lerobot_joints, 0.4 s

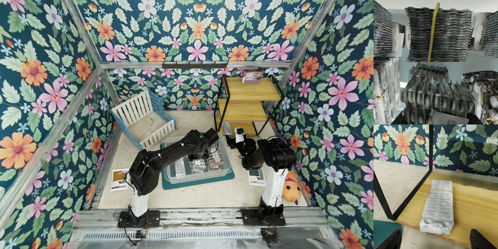R joints 5 120 35 73 -10 -3, 464 -233 59, 94 26 -20, 27 -96 2, 76. L joints -52 109 95 -66 -11 -60, 275 14 125, 24 0 -97, 16 -99 4, 56. Camera -120 73 885, 63 -1 -77, -1 -100 0
{"right_j1.pos": 5.4, "right_j2.pos": 119.7, "right_j3.pos": 35.3, "right_j4.pos": 73.3, "right_j5.pos": -9.8, "right_j6.pos": -2.7, "right_grip.pos": 83, "left_j1.pos": -51.9, "left_j2.pos": 109.3, "left_j3.pos": 95.0, "left_j4.pos": -66.3, "left_j5.pos": -11.0, "left_j6.pos": -60.3, "left_grip.pos": 61}

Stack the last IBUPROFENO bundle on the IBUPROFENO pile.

{"right_j1.pos": 5.4, "right_j2.pos": 121.1, "right_j3.pos": 35.1, "right_j4.pos": 73.2, "right_j5.pos": -9.2, "right_j6.pos": -1.6, "right_grip.pos": 83, "left_j1.pos": -52.0, "left_j2.pos": 110.1, "left_j3.pos": 94.8, "left_j4.pos": -67.6, "left_j5.pos": -11.3, "left_j6.pos": -59.7, "left_grip.pos": 49}
